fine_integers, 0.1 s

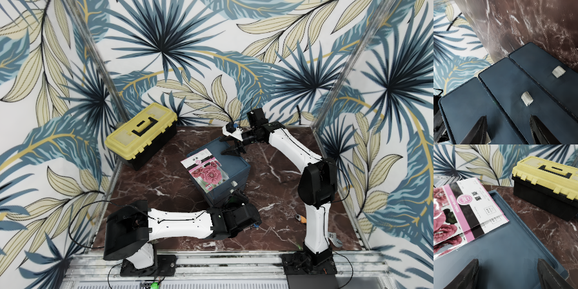R 408 21 235, -4 90 -44, 100 7 5, 68. L 222 -29 158, 85 -21 -49, -34 51 -79, 46. Camera -114 62 894, 63 -2 -78, -1 -100 1
40782,2086,23537,-14544,-16142,-9621,6753,22187,-2859,15841,-9603,19755,-8228,4563

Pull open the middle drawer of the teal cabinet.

40768,1513,22180,-15121,-15944,-8977,6838,21495,-3523,14374,-9642,19852,-8372,4644
